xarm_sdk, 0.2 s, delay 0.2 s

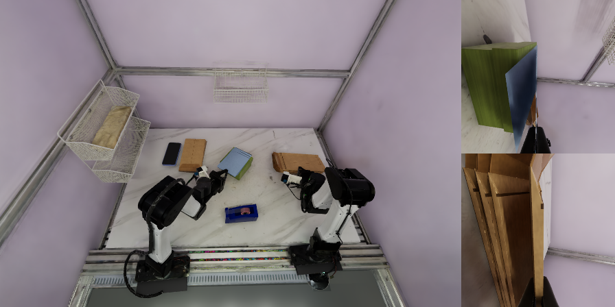R 384 -354 59, 95 -11 -30, 30 -4 95, 5. L 369 37 103, 77 -61 -16, 13 -9 99, 1. Camera -115 77 875, 61 -8 -79, -9 -100 3
right.set_servo_cartesian([383.5, -354.5, 58.9, 107.5, -0.4, 83.4])
right.set_gripper_position(49)
left.set_servo_cartesian([368.7, 36.6, 103.4, 98.9, 0.5, 51.8])
left.set_gripper_position(8)

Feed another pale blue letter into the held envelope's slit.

right.set_servo_cartesian([381.5, -352.7, 68.9, 109.5, -0.4, 84.0])
right.set_gripper_position(0)
left.set_servo_cartesian([366.8, 36.7, 116.4, 100.4, 0.2, 51.8])
left.set_gripper_position(0)
